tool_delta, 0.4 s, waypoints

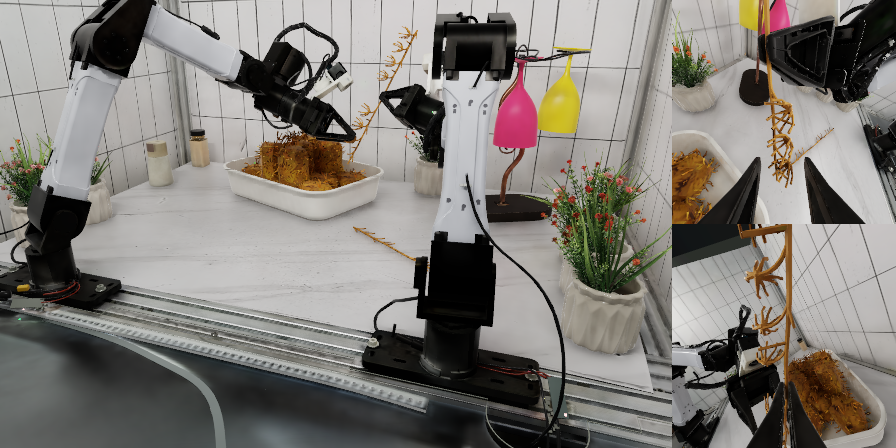R 98 134 990, -71 -20 68, 53 49 69, 3. L 24 203 967, 89 43 -17, -4 -30 -95, 41. Camera 385, 0 37 93, 100 1 0

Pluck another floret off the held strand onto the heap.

R500500500500500500497 L499499502501500500501
